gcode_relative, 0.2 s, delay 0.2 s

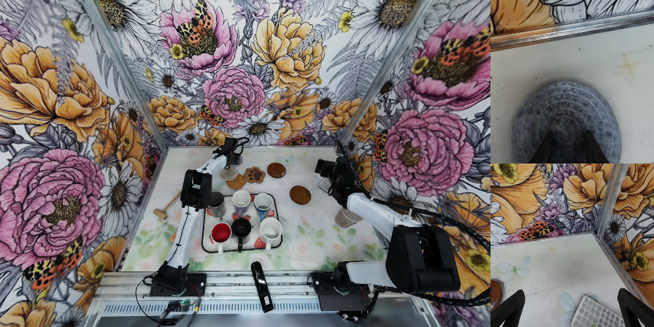R 437 -346 204, 90 -28 -35, -27 -96 6, 93. L 628 118 21, 62 -15 -77, -22 -98 2, 30. Camera -65 58 794, 65 -1 -76, -1 -100 0

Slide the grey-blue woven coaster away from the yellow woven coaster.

T2 G91 G1 X-7.3 Y21.8 Z-0.1 A-0.1 B-0.3 C0.0 S29.8
